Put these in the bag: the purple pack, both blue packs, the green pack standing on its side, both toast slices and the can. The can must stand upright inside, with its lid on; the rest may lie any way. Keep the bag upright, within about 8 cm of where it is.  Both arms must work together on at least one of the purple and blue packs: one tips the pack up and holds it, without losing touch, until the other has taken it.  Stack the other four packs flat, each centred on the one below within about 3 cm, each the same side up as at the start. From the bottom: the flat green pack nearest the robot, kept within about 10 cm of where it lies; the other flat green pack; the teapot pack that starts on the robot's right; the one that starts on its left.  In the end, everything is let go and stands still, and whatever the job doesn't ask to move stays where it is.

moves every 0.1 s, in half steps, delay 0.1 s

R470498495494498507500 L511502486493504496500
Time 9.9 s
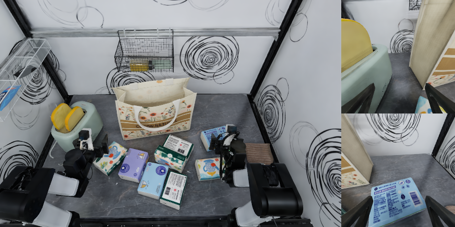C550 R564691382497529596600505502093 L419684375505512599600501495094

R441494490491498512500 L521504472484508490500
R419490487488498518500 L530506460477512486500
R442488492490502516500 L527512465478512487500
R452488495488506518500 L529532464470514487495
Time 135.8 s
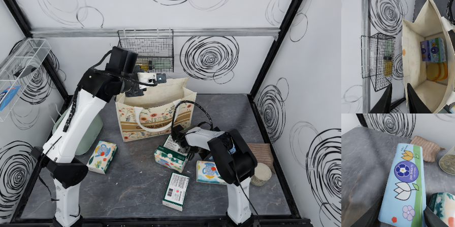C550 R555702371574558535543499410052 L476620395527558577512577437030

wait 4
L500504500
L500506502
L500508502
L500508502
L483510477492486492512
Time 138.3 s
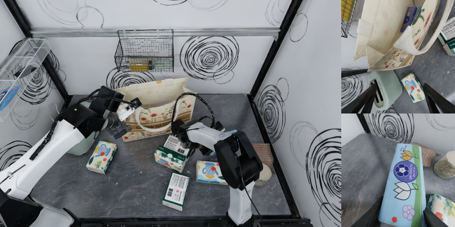C550 R554691371573558536543501410051 L451649370505577564558550435087

R502440482494492492500 L455534481498472483507
R500456482489484487500 L455538481498470483507
R495456486488476483500 L447554473494466482500
R496460493492476484500 L460540478495472485500
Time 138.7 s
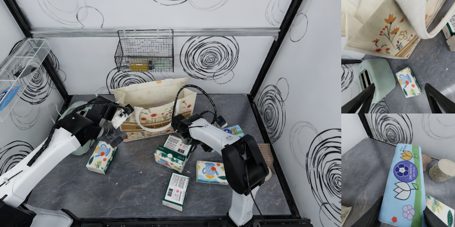C550 R554682370572558537546499411051 L444658366500580560568544441093

R495456495492474484500 L462542479498472483500
R493454494490472481500 L461546481498472483500
R489452495489470479500 L453558474494468482500
R491462496492476482500 L461542481495474485500
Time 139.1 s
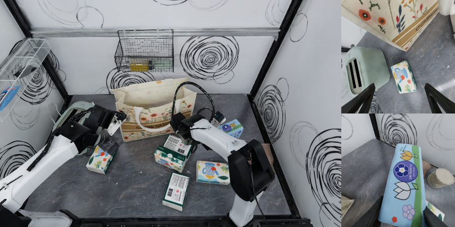C550 R553675370570556544557493418051 L438668362496583555577539448093

R490460498492476482500 L465544482498474483500
R488454499492474482500 L466550480496472483500
R484446498492470480500 L458564476494468482500
R486450499495474485500 L469546482495474485500
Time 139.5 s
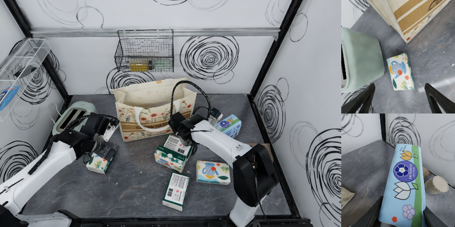C550 R550669369568553550567483428051 L431679358492587549585531458093

R485446503498474483500 L472550487498472483500
R481442504496472483500 L473556492498470483500
R476438507496468483500 L467570490494466482500
R468424507496462481500 L479548495497474485500
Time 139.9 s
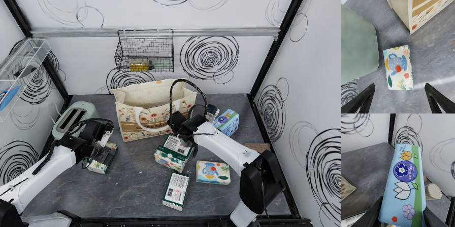C550 R548662369564551557575475438051 L426688355491589544592525469093

R464414504495458478500 L491524502500484490500
R460406505494454474500 L499508504502492492500
R458404504492452471500 L498504500501494494500
R458406504492452471500 L497506497499494496500
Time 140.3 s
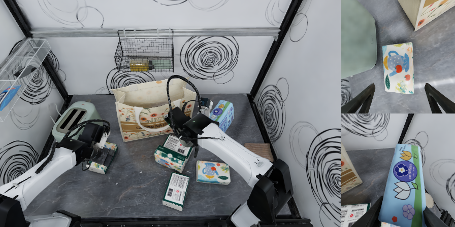C550 R544652368557548566582465455051 L425691356492589544594522473093

R455408506492450471500 L495506495499494498500
R453410505494450472500 L495506495
R452412505494450474500 L495506495
R447416506493448476500 L497504497
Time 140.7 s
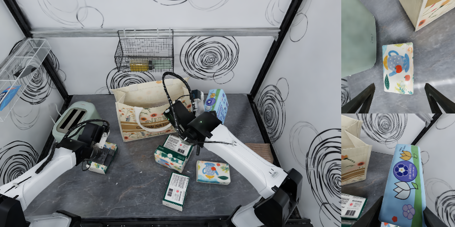C550 R539638368547545576584450478051 L425691355492590544595521475093

R442420509493448478500
R438426510492446480500
R433430513492444482500
R430436516494442482500
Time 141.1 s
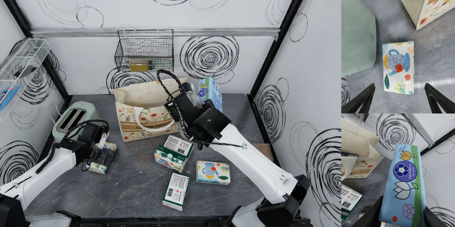C550 R533626369535543583578437500051 L425692355492590543595520476093

R426440519494442482500
R421448522494440482500
R417452528495440485500
R415464531496440483500
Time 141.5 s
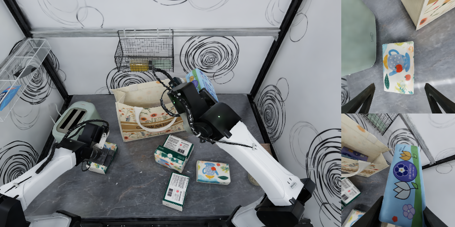C550 R526616370517544588565428524051 L425692355492590543595520476093

R412470535496440483500
R414472535495440485500
R414470535497438485500
R414472533499438485500
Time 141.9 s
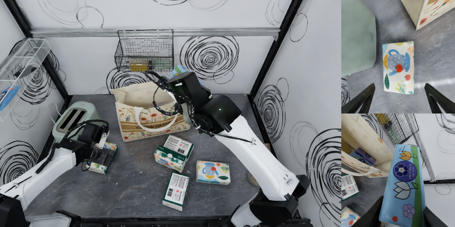C550 R517612374501548588547422542051 L425692355492590543595520476093

R417478530499436485500
R417484530499436485500
R417486528499436485500
R418490526501434486500
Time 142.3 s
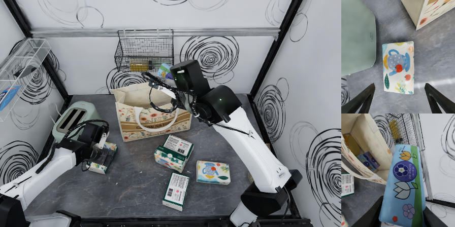C550 R511610378487551585529420552051 L425692355492590543595520476093

R420492524501434486500
R434494517502448492500
R439494516503452495505
R441498513503454497500
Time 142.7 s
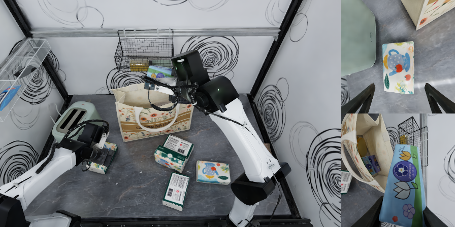C550 R505610381474555579507419558050 L425692355492590543595520476093

R443496515505454497500
R450494513504464501500
R452496511503466503500
R456496512503466503500
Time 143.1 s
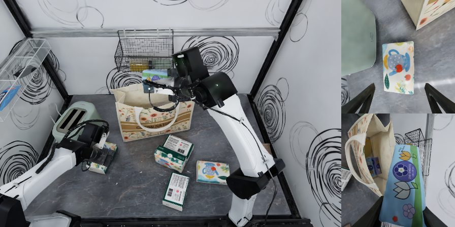C550 R502611382466558574493420559050 L425692355492590543595520476093

R457498515505466503500
R455500516506464501500
R456498514505468503500
R456496512504474507500
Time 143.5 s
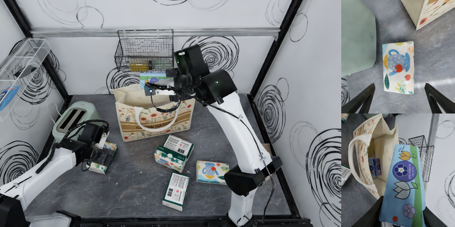C550 R500613384460560570482421558050 L425692355492590543595520476093

R463492510504480509500
R466488506504484511500
R468486507503486513500
R469486509503488513500
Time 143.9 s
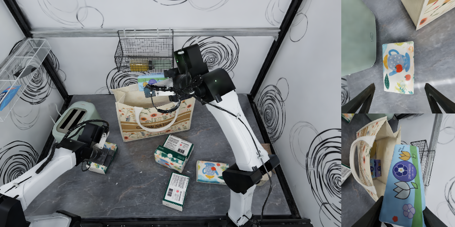C550 R499614384459560568479421558050 L425692355492590543595520476093

R469488509503488513500
R473488510504490511500
R478488507504492509500
R486486505504496507500
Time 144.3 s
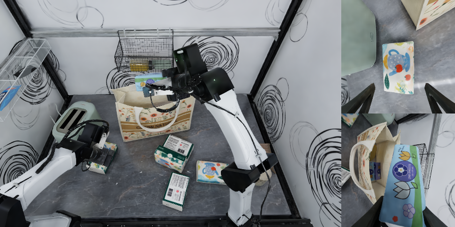C550 R496614384454559566479421557050 L425692355492590543595520476093

R493488503505498505500
R498490501
R500496500
hold
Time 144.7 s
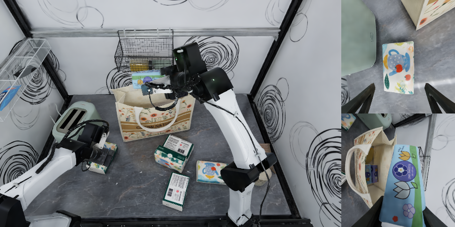C550 R494612385451557566481419555050 L425692355492590543595520476093

R505502497
R505504497
R505502497
R505500497
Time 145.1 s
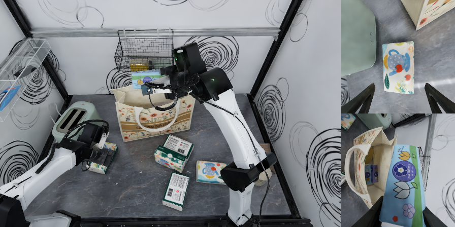C550 R494613385451557566481419555050 L425692355492590543595520476093

R505494495
R505494495
R505494495
R505494497
R502496499
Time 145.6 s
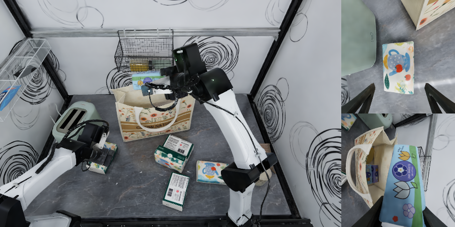C550 R495613385451557566481419556050 L425692355492590543595520476093

hold
hold
R490516518505486495500
R477530536511472490500
R464544549516458485500
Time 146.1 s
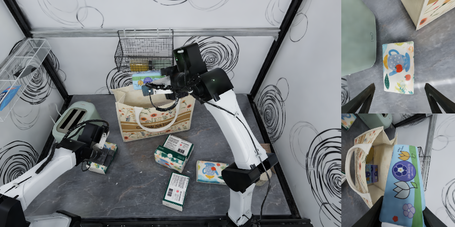C550 R495613386451557566479419554050 L425692355492590543595520476093

R450548554518450486500
R440564554513446487500
R439580551507446487500
R449592535488454497500
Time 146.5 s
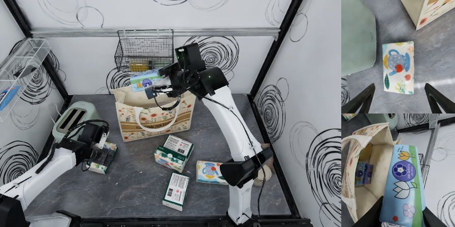C550 R491620394442557558462418542049 L425692355492590543595520476093

R457594518473464508500
R468564505477474511500
R470562505469478517500
R468572513461478524500
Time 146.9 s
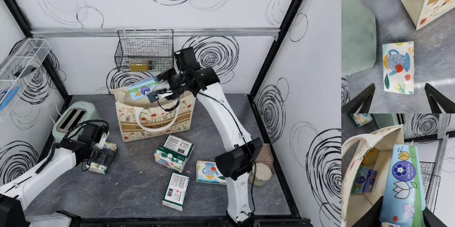C550 R488630397434560546459420544049 L425692355492590543595520476093

R465584527454482530500
R465586533449486535500
R464570529448488537500
R462554522448488539500
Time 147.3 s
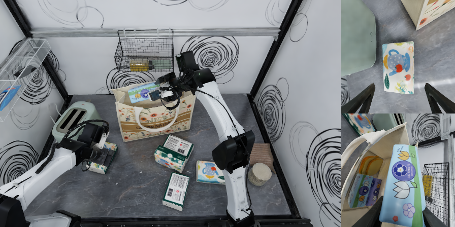C550 R486641403427559533465425557049 L425692355492590543595520476093

R464542512446492539500
R467544498442496536500
R471548491437498532500
R471550493437498532500
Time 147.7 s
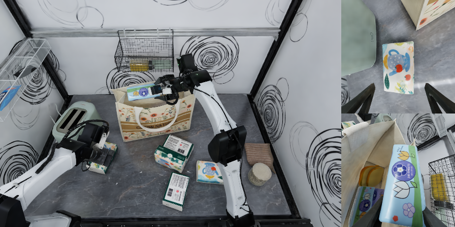C550 R483646407418552522477434571049 L425692355492590543595520476093

R464574498441504517500
R455598498442510501500
R460594495452510495500
R463594493470512480500
